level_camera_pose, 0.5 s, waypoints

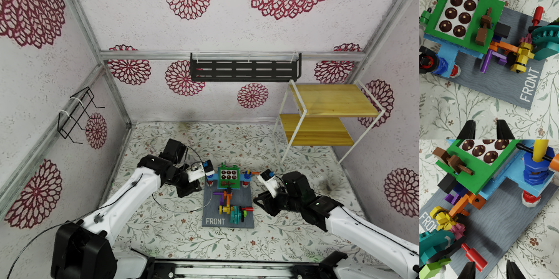R 183 719 308, -60 70 39, 73 29 62, 31. L -51 664 335, 51 84 15, 30 -1 -96, 18. Camera 833, -1 76 65, 100 1 0
R546680327440570539573529562031 L487666334551584515530499404018

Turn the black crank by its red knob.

R546684322416554500531548582032 L469664327538586534567500426017
